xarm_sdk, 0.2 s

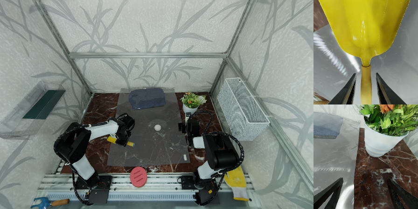R 376 -285 65, 86 -4 -52, 3 -99 11, 95. L 242 157 20, 1 3 -100, 94 -34 0, 43. Camera -129 -69 883, 64 1 -77, 0 -100 -1
right.set_servo_cartesian([375.5, -285.1, 65.2, 167.8, -58.1, 11.9])
right.set_gripper_position(850)
left.set_servo_cartesian([242.0, 157.0, 19.6, 179.8, -1.6, 70.4])
left.set_gripper_position(384)

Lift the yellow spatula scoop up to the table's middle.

left.set_gripper_position(0)
